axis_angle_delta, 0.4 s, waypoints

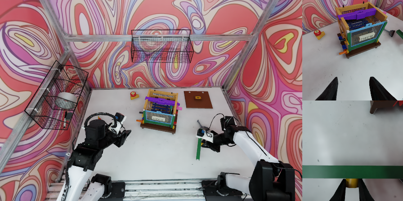R 212 -242 88, 15 49 -86, 95 -32 -1, 21. L 227 190 259, 69 -49 -53, -57 -82 1, 48. Camera -119 63 905, 63 -1 -77, -2 -100 -1

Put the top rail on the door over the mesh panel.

right position: 2.7 1.3 4.5; rotation: -0.42 0.18 -0.89 34.4; gripper: 0.0
left position: 4.1 7.7 0.0; rotation: 0.16 0.38 0.91 27.5; gripper: 4.9
